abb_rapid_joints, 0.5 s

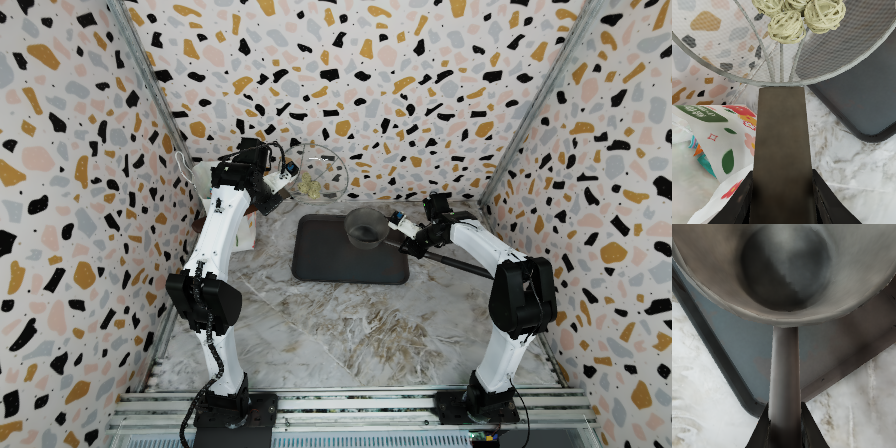R joints 10 109 85 -44 -21 -39, 425 -165 128, 29 42 -86, 80 -59 -2, 18. L joints -9 112 127 -71 -2 41, 472 239 300, 56 -6 -83, -64 -67 -38, 37. Camera -122 70 901, 64 -2 -77, -2 -100 2
T_ROB_R: MoveAbsJ [10.0,108.7,85.4,-44.0,-21.1,-38.6], vmax, fine, tool0;
T_ROB_R: g_MoveTo 18.5;
T_ROB_L: MoveAbsJ [-8.5,112.4,127.5,-71.1,-1.9,41.3], vmax, fine, tool0;
T_ROB_L: g_MoveTo 36.6;

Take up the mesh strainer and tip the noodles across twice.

T_ROB_R: MoveAbsJ [17.9,106.0,84.1,-42.5,-13.0,-31.4], vmax, fine, tool0;
T_ROB_R: g_MoveTo 0.0;
T_ROB_L: MoveAbsJ [-9.9,118.3,136.7,-74.5,0.6,49.8], vmax, fine, tool0;
T_ROB_L: g_MoveTo 0.0;
